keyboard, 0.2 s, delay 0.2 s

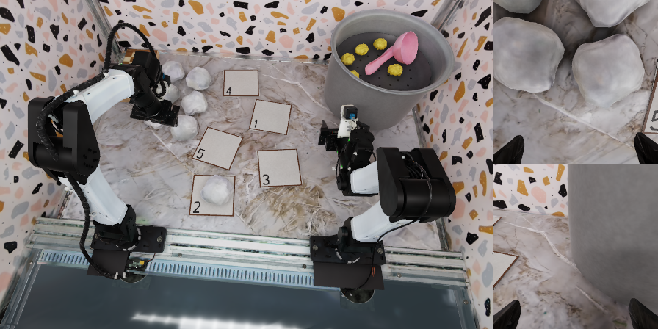R 285 739 519, 3 27 96, 100 -8 -1, 92. L -267 749 539, 5 98 20, 97 0 -25, 91. Camera 844, 0 89 46, 100 0 0

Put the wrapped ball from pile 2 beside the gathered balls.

L> d12 s14 e3
